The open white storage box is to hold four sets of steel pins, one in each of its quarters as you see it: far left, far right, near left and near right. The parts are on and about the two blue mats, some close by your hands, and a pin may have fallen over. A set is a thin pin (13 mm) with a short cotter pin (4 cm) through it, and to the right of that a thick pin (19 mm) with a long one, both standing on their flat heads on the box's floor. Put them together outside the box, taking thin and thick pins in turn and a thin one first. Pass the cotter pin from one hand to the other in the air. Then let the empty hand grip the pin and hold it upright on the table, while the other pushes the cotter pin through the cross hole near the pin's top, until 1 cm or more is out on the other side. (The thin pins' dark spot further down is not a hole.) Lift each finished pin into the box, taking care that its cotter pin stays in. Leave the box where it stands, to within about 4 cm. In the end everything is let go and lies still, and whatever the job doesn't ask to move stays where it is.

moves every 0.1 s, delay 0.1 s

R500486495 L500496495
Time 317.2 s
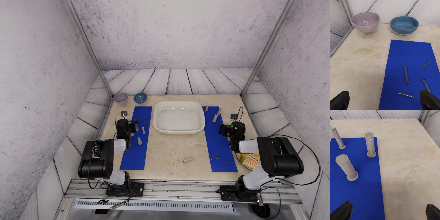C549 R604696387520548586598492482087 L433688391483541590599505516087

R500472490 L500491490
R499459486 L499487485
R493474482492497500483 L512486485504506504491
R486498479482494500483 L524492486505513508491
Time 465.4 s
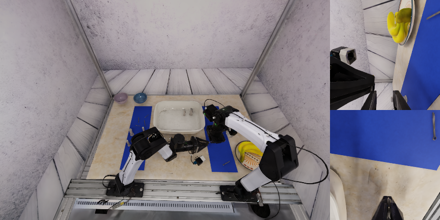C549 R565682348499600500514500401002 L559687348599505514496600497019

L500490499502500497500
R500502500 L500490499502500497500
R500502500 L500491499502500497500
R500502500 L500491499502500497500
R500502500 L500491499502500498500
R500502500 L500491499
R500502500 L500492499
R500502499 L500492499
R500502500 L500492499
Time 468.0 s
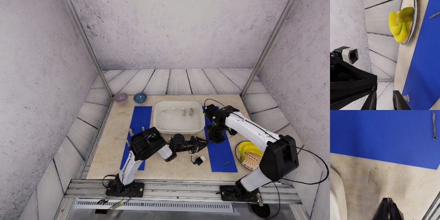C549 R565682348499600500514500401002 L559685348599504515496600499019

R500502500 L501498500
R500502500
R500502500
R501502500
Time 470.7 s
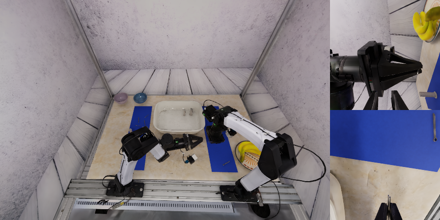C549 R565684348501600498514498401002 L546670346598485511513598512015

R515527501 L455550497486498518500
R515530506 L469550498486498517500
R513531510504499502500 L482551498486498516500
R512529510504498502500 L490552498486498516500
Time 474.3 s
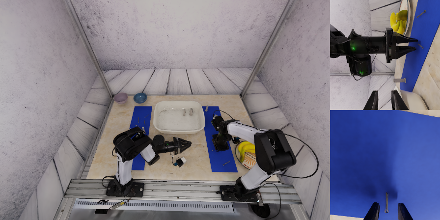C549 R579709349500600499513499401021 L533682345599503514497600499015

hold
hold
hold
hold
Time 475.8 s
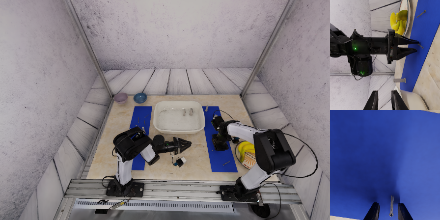C549 R578710351500600501513501401020 L533682345599503514497600499015

R500511495498501500495
R500511494498501500495
R500510494498501500495
R500510494498501500495
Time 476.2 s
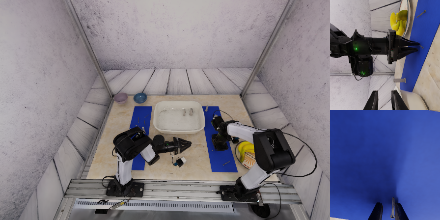C549 R578711351500600501513501401012 L533682345599503514497600499015

R500508495498501500495
R499505498499501501495
R500505497499501501495
R500505497
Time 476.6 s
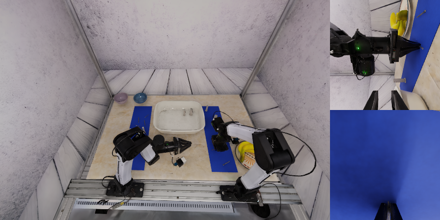C549 R579712350500600501513501401002 L533682345599503514497600499015

R499505497
R499505497
R499505497
R499497497499501500508
R499490497
R500477497
R501465497
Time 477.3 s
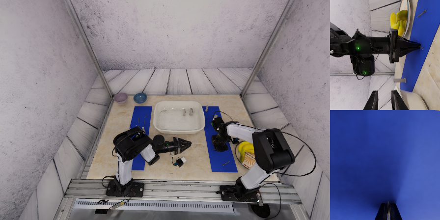C549 R579712350500600500513500401002 L533682345599503514497600499015

R492454499
R483449499
R484460495
R482462490
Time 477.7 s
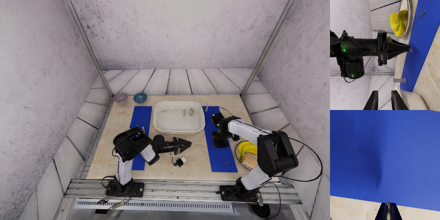C549 R576702351499600501513501401002 L533682345599503514497600499015

R482461489497501500500
R484463491
R484461493 L515500501
R487464490 L528501503
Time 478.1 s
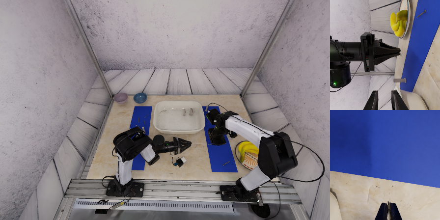C549 R569693350499600500514500401002 L533682345599503514498600499015

R485463490 L536502504
R490471492 L526509505
R496481492 L520513506497498503500
R501488493 L518513506497498503500
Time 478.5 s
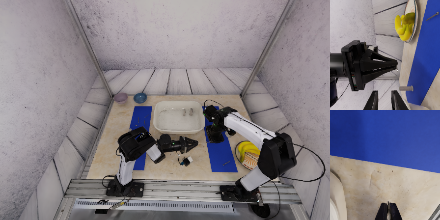C549 R565685350499600500514500401002 L543680345599500512500600502015

R501490495 L519511506498498502500
R500490497 L517511504498498502500
R499490497 L514511504498498502500
R499490498 L512510504498498502500
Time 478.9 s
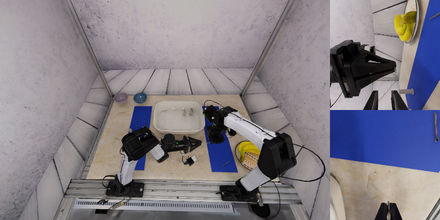C549 R565685348500600498513498401002 L548681346599500512500600502015

R499492499 L512509504498499502500
R500495499 L511509503
R500498500 L511510503498499502500
L509511502498499502500
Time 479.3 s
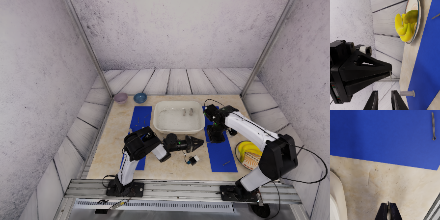C549 R565683348499600499513499401002 L551681347599499513500600502015

L507511502498499502500
L504510502498499502500
L503509502498499502500
L503508501498499502500
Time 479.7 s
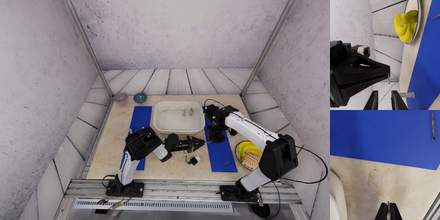C549 R565683348499600499513499401002 L552681347599500513500600502015

L503508501498499502500
L502507501
L501505501
L500502501
hold
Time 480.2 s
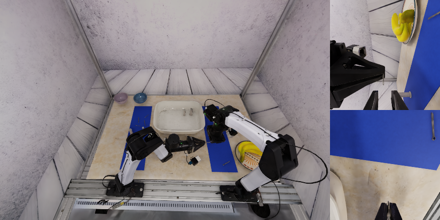C549 R565683348499600499513499401002 L553683347599502513498600500015

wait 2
L504499501
L508499502
L509499502
L509501501
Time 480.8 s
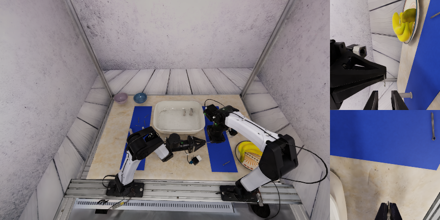C549 R565683348499600499513499401002 L555683348599501513499600500015

L508502500
L508502500
L506502500
L504502500
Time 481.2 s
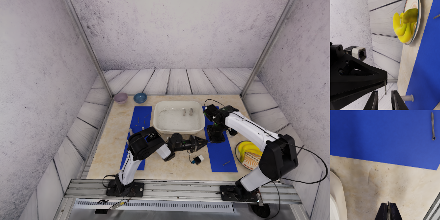C549 R565683348499600499513499401002 L557683348599501513499600500015

L503502501
L503502500
L502501500
hold
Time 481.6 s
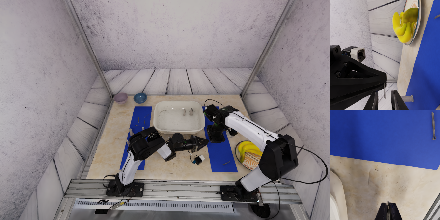C549 R565683348499600499513499401002 L558683348599501514499600500015

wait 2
L500500500500500500495
L500500500500500500495
L500500500500500500495
L500500500500500500495
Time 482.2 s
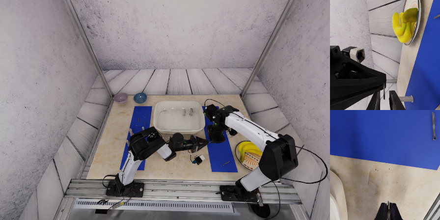C549 R565683348499600499513499401002 L558683348599502514498600500009

L500500500500500500495
hold
hold
hold
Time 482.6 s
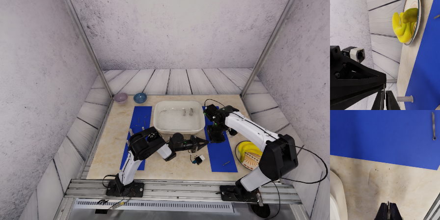C549 R565683348499600499513499401002 L558683348599502514498600500002

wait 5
R500500500500499500514
R500500500500499500512
R500500500500499500508
hold
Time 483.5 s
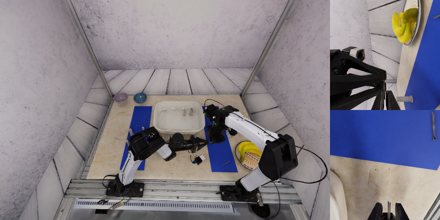C549 R565683348499600499513499401014 L558683348599502513498600500002

hold
hold
R501495500
R503490500
R505483500
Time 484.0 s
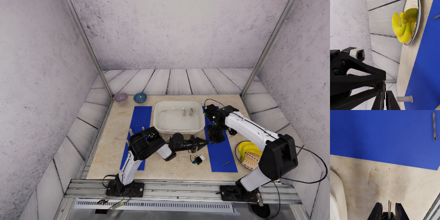C549 R565682349499600499513500401014 L558683348599502513498600500002

R508480497
R512481501500492497500
R516483505502484496500
R518486513504478495505
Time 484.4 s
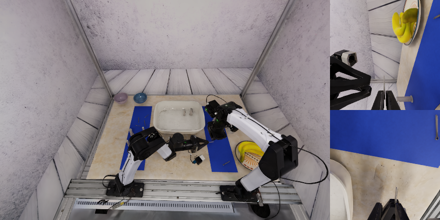C549 R565676351498600502517503402014 L558683348599502513498600500002

R519489520505474493505
R519492528506472492506
R517495533507471492500
R516498538507470492505
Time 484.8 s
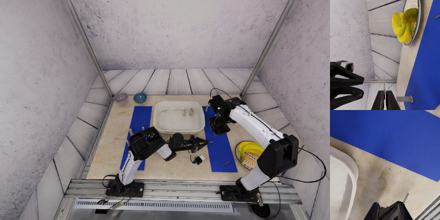C549 R569672358499600508539508408021 L558683348599502513498600500002

R514498543509470493500
R512499548510470493505
R511501550510470494500
R509500537508478495500
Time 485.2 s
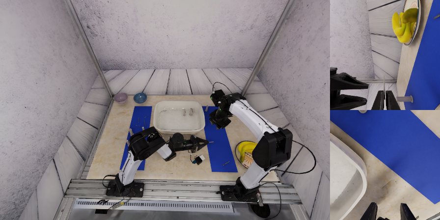C549 R572673370500599514563511423027 L558683348599502513498600500002

R508501538509479495500
R507501540509478495500
R506500536508482496500
R506502541509481496505
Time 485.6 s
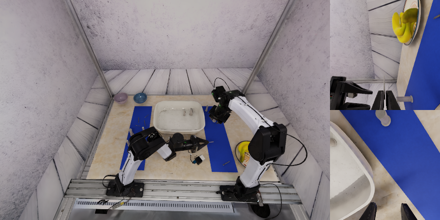C549 R574674381499598519578513439028 L558683348599502513498600500002

R505503542509479496505
R504502537508482497500
R503504541508480497500
R502505542508478498500
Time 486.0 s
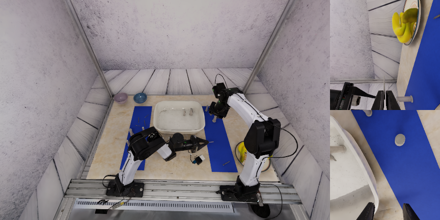C549 R576676392499597524588513455032 L558683348599502513498600500002

R501503538508481499500
R502505540508480499500
R501505542509478498500
R500503537508482499500
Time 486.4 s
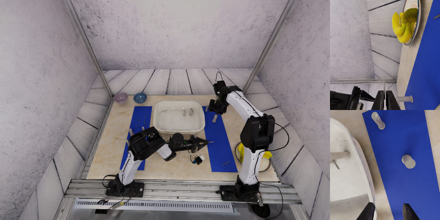C549 R577678402496596528595512472032 L558683348599502513498600500002

R500506539509480498500
R500508541509477498500
R499505535508481499500
R499508537508480499500
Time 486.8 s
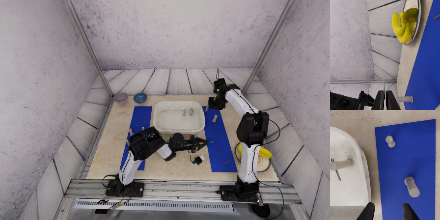C549 R578681413492594533599511492032 L558683348599502513498600500002

R499510538508477499500
R498511543510474499500
R499515539509474498500
R499512528507479499500
